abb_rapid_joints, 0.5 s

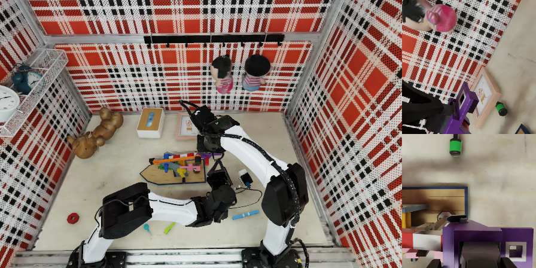R joints 35 102 96 -62 10 30, 360 -98 199, 40 6 -91, 5 -100 -5, 44. L joints -74 123 74 38 -67 55, 292 -142 173, 99 -11 -9, -13 -41 -90, 43. Camera -133 -64 879, 64 0 -77, -1 -100 -1
T_ROB_R: MoveAbsJ [34.6,101.8,95.7,-62.1,9.6,29.7], vmax, fine, tool0;
T_ROB_R: g_MoveTo 43.8;
T_ROB_L: MoveAbsJ [-73.6,123.3,73.5,38.2,-66.9,54.5], vmax, fine, tool0;
T_ROB_L: g_MoveTo 42.5;

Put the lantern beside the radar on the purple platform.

T_ROB_R: MoveAbsJ [34.9,101.9,96.0,-62.9,10.7,30.1], vmax, fine, tool0;
T_ROB_R: g_MoveTo 44.0;
T_ROB_L: g_MoveTo 42.4;
